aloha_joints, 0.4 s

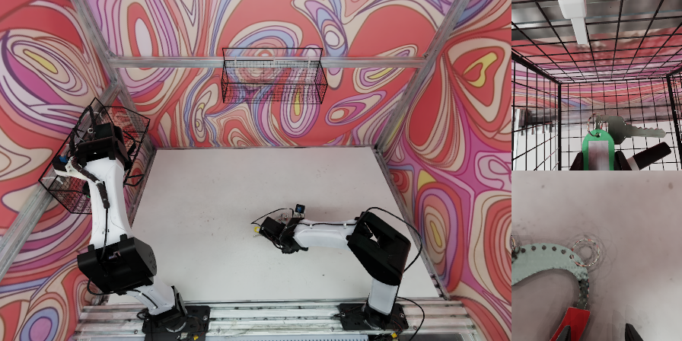R joints 56 108 61 -41 38 72, 268 -104 27, 53 -33 -78, -35 -92 15, 35. L joints 20 93 108 -84 -40 -58, 273 517 310, 1 69 -72, 100 -5 -3, 21. Camera -118 59 880, 63 0 -77, -1 -100 0
[0.344, 1.618, 1.877, -1.468, -0.690, -1.016, 0.22, 0.974, 1.889, 1.060, -0.713, 0.661, 1.248, 0.37]

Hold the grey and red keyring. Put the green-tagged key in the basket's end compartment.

[0.365, 1.631, 1.853, -1.437, -0.637, -1.018, 0.36, 0.908, 1.684, 0.903, -0.427, 0.499, 0.751, 0.37]
